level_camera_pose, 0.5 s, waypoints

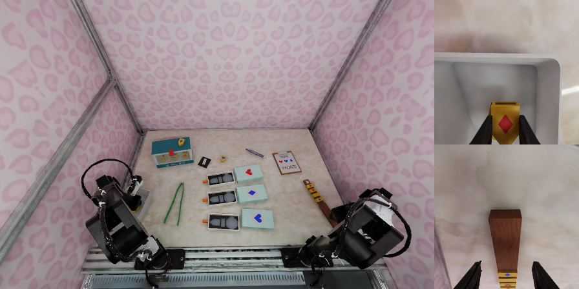R 536 834 271, -5 98 20, -96 0 -27, 52. L -390 846 337, 7 96 29, 97 0 -24, 27. Camera 893, 0 77 64, 100 0 0
R634709318495598520404500473052 L403712334507596529597500476027

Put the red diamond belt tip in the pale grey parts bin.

R634709318495598520404500473051 L400712339493593536595518473000
